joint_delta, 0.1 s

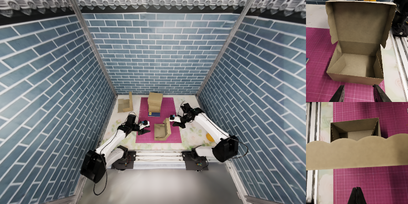R joints 20 78 66 -69 -34 -64, 207 -131 176, -5 58 -81, 100 -4 -9, 1. L joints -22 58 32 -21 52 41, 183 94 151, 10 -89 -45, -99 -11 1, 41. Camera -123 62 884, 64 -1 -76, 0 -100 1

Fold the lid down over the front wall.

R543485479595463574499 L500500500500500500499
